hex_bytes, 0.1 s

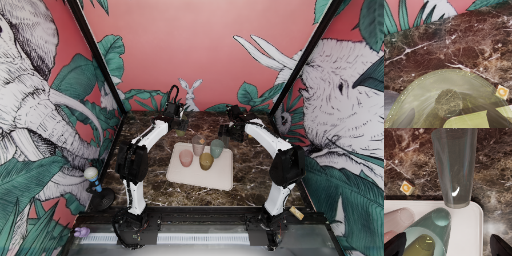R 213 729 531, -11 95 31, 96 18 -21, 90. L -65 717 623, 21 75 62, 94 0 -33, 81. Camera 882, 1 77 63, 100 -1 0

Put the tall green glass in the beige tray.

88C84B8488367B781200075C8437BB7EF7F58072D0
